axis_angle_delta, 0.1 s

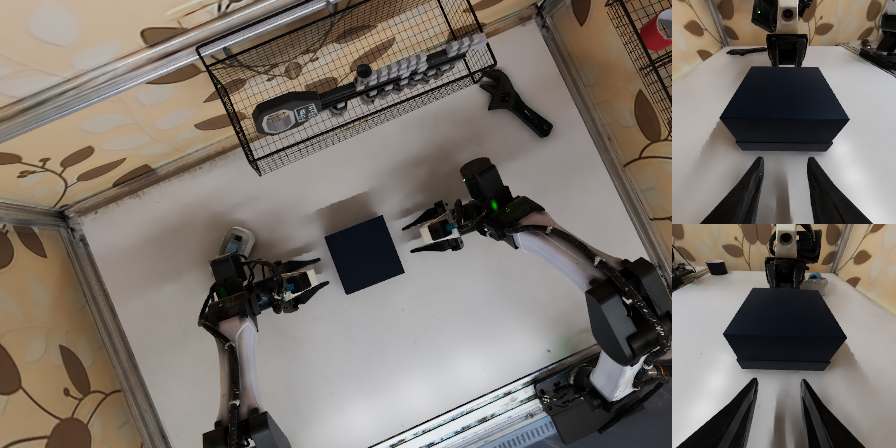R 410 -95 45, 5 92 -38, 100 -6 -1, 41. L 423 110 45, -5 -92 -38, -100 5 1, 41. Camera 451 61 976, 5 -3 -100, -40 -91 0

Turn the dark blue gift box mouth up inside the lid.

right position: 0.1 0.9 0.0; rotation: -0.33 -0.77 -0.55 0.3; gripper: 4.0
left position: 0.0 -0.9 0.0; rotation: 0.90 -0.31 -0.32 0.2; gripper: 4.0
